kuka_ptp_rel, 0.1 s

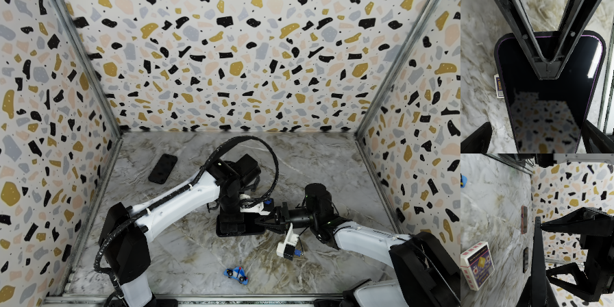R joints 26 80 28 25 -64 -112, 211 -39 166, -2 98 -20, 2 20 98, 8. L joints -48 100 91 -72 7 43, 222 31 171, 2 -19 -98, -100 2 -3, 88. Camera -138 62 889, 65 -1 -76, 0 -100 1

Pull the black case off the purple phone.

R: PTP_REL {A1 0.03, A2 -0.04, A3 -0.04, A4 0.01, A5 -0.11, A6 -0.01}
R: GRIP(0.0)
L: PTP_REL {A1 0.01, A2 0.06, A3 0.15, A4 0.10, A5 -0.06, A6 0.00}
L: GRIP(90.2)
